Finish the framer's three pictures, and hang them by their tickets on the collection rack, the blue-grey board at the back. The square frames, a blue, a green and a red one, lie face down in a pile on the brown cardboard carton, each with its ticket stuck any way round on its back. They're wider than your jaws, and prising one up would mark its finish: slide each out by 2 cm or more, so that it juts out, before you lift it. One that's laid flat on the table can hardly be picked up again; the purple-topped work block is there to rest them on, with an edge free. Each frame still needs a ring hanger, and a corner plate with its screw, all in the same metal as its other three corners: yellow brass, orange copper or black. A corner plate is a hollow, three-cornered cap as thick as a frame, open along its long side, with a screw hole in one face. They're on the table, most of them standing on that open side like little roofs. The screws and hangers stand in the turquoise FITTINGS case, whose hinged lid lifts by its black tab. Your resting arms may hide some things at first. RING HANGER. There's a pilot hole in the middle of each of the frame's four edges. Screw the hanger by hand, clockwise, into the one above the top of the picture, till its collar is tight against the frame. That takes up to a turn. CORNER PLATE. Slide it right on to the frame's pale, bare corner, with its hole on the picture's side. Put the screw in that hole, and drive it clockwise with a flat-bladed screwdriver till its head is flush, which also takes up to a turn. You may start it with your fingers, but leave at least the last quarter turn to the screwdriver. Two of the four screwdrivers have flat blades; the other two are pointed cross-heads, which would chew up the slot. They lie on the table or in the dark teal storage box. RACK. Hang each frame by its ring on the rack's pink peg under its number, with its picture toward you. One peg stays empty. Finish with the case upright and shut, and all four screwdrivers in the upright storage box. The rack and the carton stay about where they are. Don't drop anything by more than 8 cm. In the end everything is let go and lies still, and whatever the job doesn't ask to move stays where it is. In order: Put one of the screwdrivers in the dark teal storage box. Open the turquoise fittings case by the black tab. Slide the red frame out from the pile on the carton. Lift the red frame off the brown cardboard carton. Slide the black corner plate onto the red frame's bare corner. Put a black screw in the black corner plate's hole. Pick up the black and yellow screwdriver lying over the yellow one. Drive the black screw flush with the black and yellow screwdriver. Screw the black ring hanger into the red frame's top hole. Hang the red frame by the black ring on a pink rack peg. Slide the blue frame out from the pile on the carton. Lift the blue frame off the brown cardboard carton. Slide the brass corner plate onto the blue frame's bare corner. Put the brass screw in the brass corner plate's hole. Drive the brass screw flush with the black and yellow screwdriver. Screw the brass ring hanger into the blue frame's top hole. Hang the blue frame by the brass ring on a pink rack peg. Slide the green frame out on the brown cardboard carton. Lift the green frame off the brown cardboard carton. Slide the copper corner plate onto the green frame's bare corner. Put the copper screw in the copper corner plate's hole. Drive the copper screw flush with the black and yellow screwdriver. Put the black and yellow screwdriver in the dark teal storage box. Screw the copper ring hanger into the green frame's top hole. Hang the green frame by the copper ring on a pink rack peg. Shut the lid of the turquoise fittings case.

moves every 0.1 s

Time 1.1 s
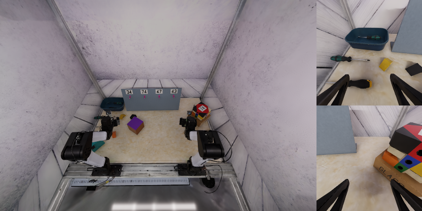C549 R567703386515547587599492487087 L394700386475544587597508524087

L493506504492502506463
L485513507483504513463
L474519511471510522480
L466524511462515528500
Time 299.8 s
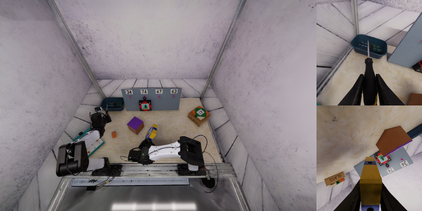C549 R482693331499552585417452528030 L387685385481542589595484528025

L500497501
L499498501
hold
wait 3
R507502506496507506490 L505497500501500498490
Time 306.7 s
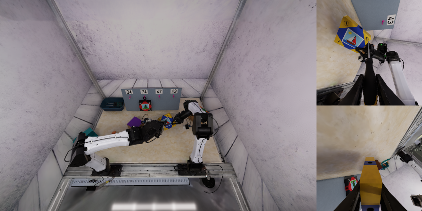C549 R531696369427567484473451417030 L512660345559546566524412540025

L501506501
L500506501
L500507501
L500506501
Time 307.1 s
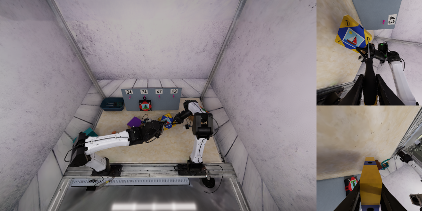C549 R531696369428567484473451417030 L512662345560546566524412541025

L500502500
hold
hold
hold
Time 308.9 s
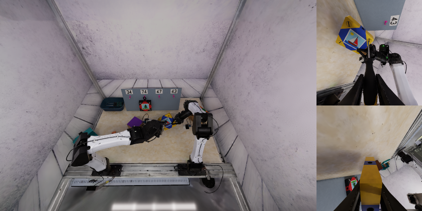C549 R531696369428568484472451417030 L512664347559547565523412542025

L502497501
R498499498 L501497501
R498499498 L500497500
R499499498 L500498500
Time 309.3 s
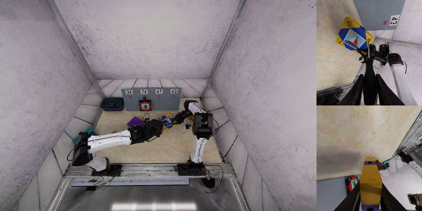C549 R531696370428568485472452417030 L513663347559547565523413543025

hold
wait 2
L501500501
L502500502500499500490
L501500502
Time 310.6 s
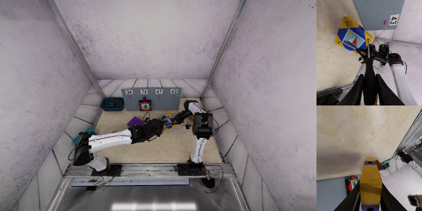C549 R531696369428568484472451417030 L514663348558549565527413542025

L500503503512518531490
L500504502514522535490
L499504502515524537490
L498504501516524539490
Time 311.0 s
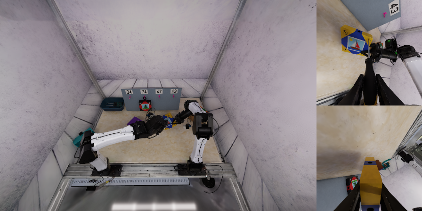C549 R532696370428568485471451417030 L514663348553560560559423525025

R498500498 L497504501516525539490
R498500498 L497504501516525539490
R499500498 L497504501517526539490
R499500498 L497503501517526539490
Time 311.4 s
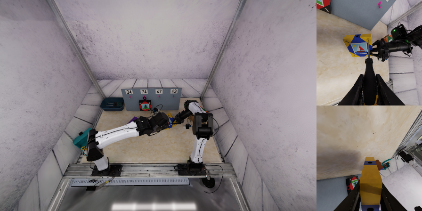C549 R532696370428568485471451417030 L513663349543571557586448500025

R499500498 L497503500517526539490
R499500498 L497503501517526540490
R499499498 L497502502514519529490
R499499498 L498502502510513519490
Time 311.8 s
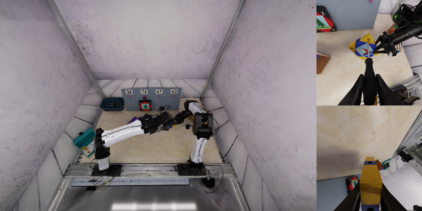C549 R532696370428568485471451418030 L512664349531576557595479477025

R499499498 L499501502507507510490
L501500502505504506490
L501500502504503504490
L501500503504502503490
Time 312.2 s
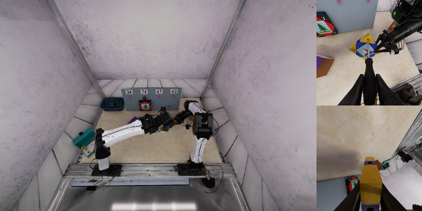C549 R532696369428567485472451418030 L512664349530576557595484472025

L501500503504501502490
L502500502
L502500502
L502500502
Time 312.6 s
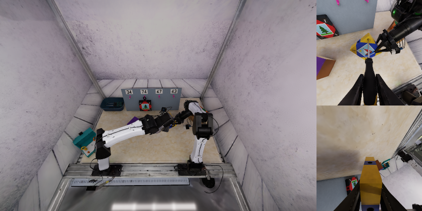C549 R531696369428567485472451417030 L512664349528576559595488470025

L502499502
L502499502
L502499502
L502499502
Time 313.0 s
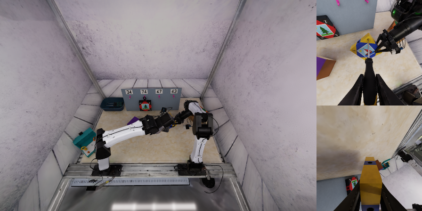C549 R531696369428567485472451417030 L512664349528575559595488470025

L502499502
L502498501
L502498501
L501499502503506508490
L500499503507512519490
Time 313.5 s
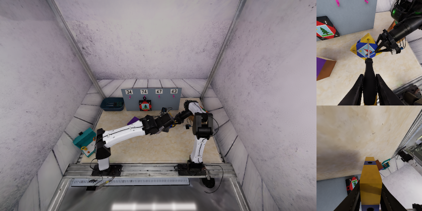C549 R531696370428567485472451418030 L512664349527575560594491468025

L500499504510518528490
L499500505512520534490
L499500504513522536490
L499500503513522537490
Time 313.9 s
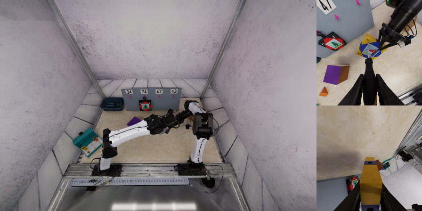C549 R532696370428568485471451418030 L512664350516576564584523452025

L499500503513523538490
L499499503513523538490
L498500502513523538490
L498500502513523539490
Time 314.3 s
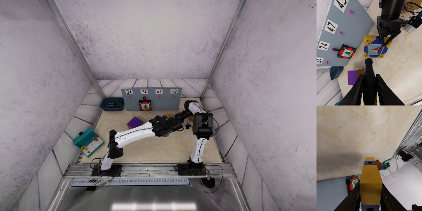C549 R532696370428568485471451418030 L512663350505570571558556441025

L499500502513522539490
L499500502513522539490
L499501502509516529490
L498501502506510520490
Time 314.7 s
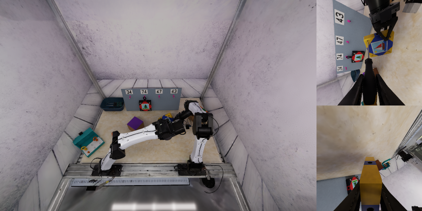C549 R532696370428567485471451418030 L512662350500563578528575439025

L499502502503505512490
L499503501502503509490
L499504501502502507490
L499504501502501506490
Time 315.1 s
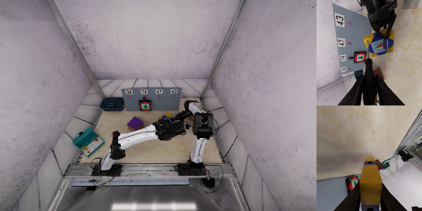C549 R532696370427567485471451418030 L513662351499562579522577440025

L499504501501501505490
L499504501501500504490
L499504501500500503490
L499504501
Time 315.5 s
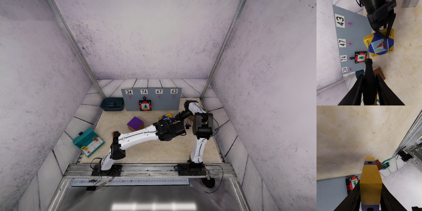C549 R532696370427567485472451417030 L513662350499561579520578440025

L498504501
L498504501
L499503501
L498503502503504511490
L498502502506509519490
L498501502508513526490
L497500503510515530490
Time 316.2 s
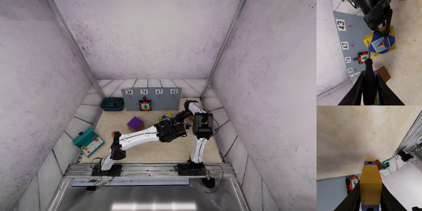C549 R532696370427567486472452417030 L513662350497557582505582444025

L497500503510516532490
R500500498 L497499503510517534490
R500499495 L495498502506513527490
R500499494496500500490 L494498501503509520490
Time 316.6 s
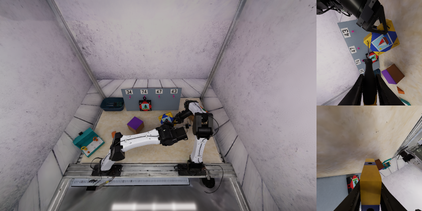C549 R532696371427567488472454416030 L515662351496547588480586454025

R500499493496500500490 L492499501500506514490
R500499493496500500490 L491500501499504511490
R500499492496499499490 L490500501498503509490
R500499492496499499490 L490501501498503509490
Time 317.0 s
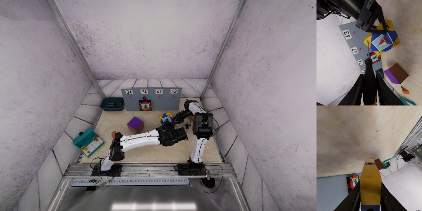C549 R532696372427567488471454416030 L515662351497545589476586456025

R500500492496499499490 L490501501498502508490
R500500492496499499490 L490501500497502508490
R500500492496499499490 L490501500497501507490
R500500492496499499490 L490501500497501507490
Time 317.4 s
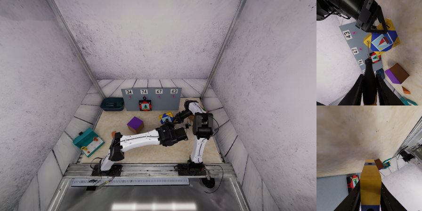C549 R532696371427567488471454416030 L515662351497545589474586456025

R500500492496499499490 L489501500497501507490
R500500492496499499490 L490501500497501507490
R500499492496499499490 L490501500497501507490
R500500492496499499490 L489502500495497500490
R500500492496499499490 L488502499492494494490
R500500492496499499490 L488502498490490487490
R501500495 L488502498489487481490
R501500498 L487501498490486481490
